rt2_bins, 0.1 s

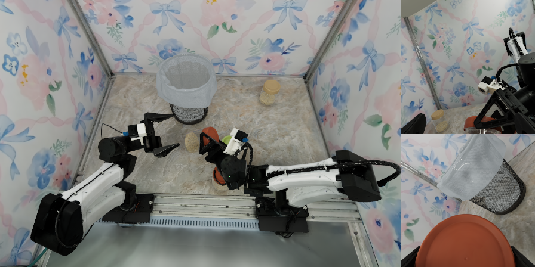R 182 -17 233, 90 42 -13, 17 -60 -78, 86. L 153 105 334, 13 -93 33, -92 -24 -31, 94. Camera -190 1 884, 52 2 -85, 3 -100 -1

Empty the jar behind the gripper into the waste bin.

0 123 127 134 133 127 132 131 125 119 125 131 131 120 0
